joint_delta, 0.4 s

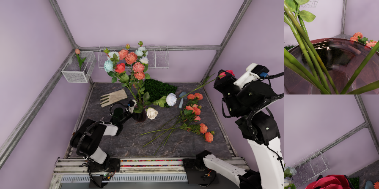R joints 23 56 94 -36 31 30, 264 -292 545, 99 -14 2, -11 -84 -53, 26. L joints -24 91 25 63 25 1, 346 76 171, 66 -75 -6, -75 -66 1, 66. Camera -120 59 880, 63 0 -78, -1 -100 0

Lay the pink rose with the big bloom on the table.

R334472344413330691495 L500500500500500500497
